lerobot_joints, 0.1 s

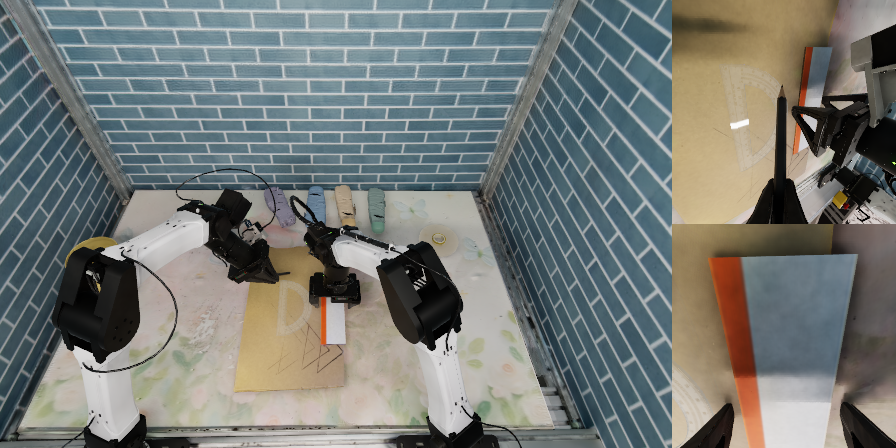R joints 33 121 87 -54 -3 33, 332 -83 18, -1 6 -100, 0 -100 -6, 75. L joints -22 113 89 -54 37 -29, 346 58 116, -7 -61 -79, 9 -79 60, 7. Camera -140 -72 862, 66 -2 -75, -2 -100 1
{"right_j1.pos": 32.9, "right_j2.pos": 121.1, "right_j3.pos": 87.4, "right_j4.pos": -54.0, "right_j5.pos": -2.9, "right_j6.pos": 32.6, "right_grip.pos": 80, "left_j1.pos": -22.4, "left_j2.pos": 112.9, "left_j3.pos": 89.4, "left_j4.pos": -54.2, "left_j5.pos": 36.6, "left_j6.pos": -29.4, "left_grip.pos": 7}

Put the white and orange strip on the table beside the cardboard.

{"right_j1.pos": 33.0, "right_j2.pos": 121.1, "right_j3.pos": 86.8, "right_j4.pos": -53.8, "right_j5.pos": -2.6, "right_j6.pos": 32.7, "right_grip.pos": 58, "left_j1.pos": -22.4, "left_j2.pos": 112.9, "left_j3.pos": 89.4, "left_j4.pos": -54.2, "left_j5.pos": 36.6, "left_j6.pos": -29.4, "left_grip.pos": 0}
